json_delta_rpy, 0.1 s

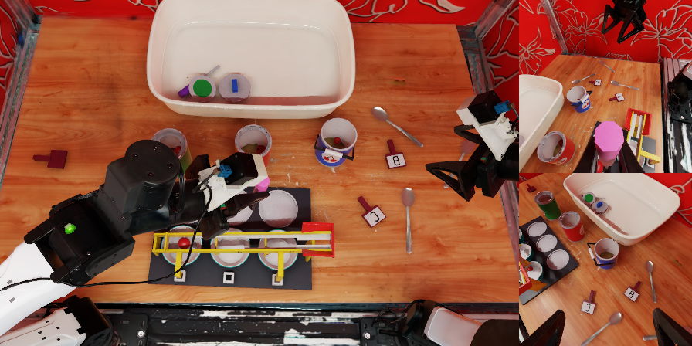R 278 -302 262, 49 59 -64, 76 -64 -2, 81. L 192 5 298, 33 -85 -40, -94 -32 -9, 16. Camera -12 18 860, 38 -3 -93, 1 -100 3

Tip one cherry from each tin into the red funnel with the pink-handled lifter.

{"right": {"grip": 0.94}, "left": {"position": {"x": -3.7, "y": -6.4, "z": 1.2}, "rotation": {"roll": 0.0, "pitch": -0.1, "yaw": 0.5}, "grip": 0.00}}
